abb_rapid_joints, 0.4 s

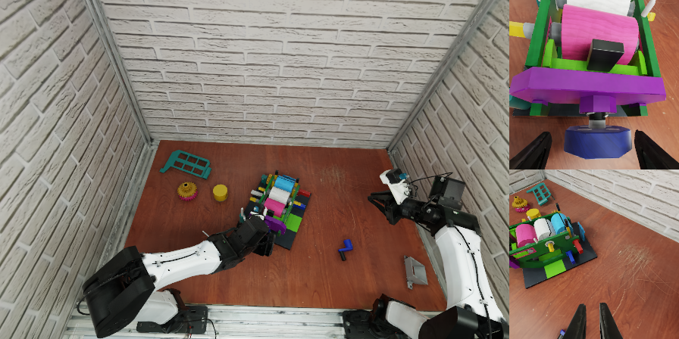R joints -20 65 59 -45 -47 -43, 305 -284 251, 64 54 -54, 64 -76 0, 15. L joints -52 77 36 -5 -12 -28, 242 49 103, 58 -41 -70, -39 -90 20, 79. Camera -111 93 905, 61 -2 -79, 2 -100 4
T_ROB_R: MoveAbsJ [-19.8,65.0,58.6,-44.9,-46.9,-43.4], vmax, fine, tool0;
T_ROB_R: g_MoveTo 15.3;
T_ROB_L: MoveAbsJ [-52.0,76.7,36.1,-5.2,-12.3,-28.0], vmax, fine, tool0;
T_ROB_L: g_MoveTo 79.0;

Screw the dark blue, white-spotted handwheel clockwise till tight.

T_ROB_R: g_MoveTo 14.8;
T_ROB_L: MoveAbsJ [-51.7,76.8,36.2,-2.9,-11.7,-28.2], vmax, fine, tool0;
T_ROB_L: g_MoveTo 36.2;
